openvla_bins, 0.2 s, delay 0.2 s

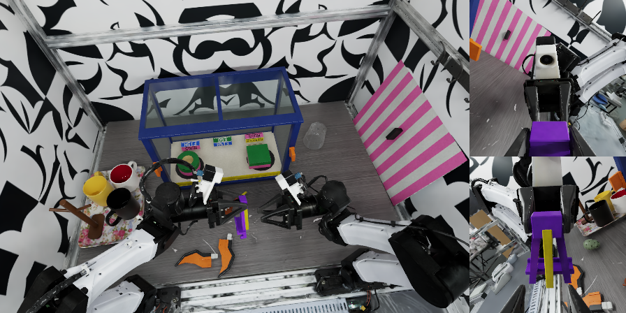R 79 157 702, -98 14 -11, -15 -37 92, 39. L 16 121 680, 99 -11 9, 13 40 -91, 34. Camera 889, -3 -56 -83

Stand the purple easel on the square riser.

119 129 126 129 127 127 104 128 128 129 128 127 127 0
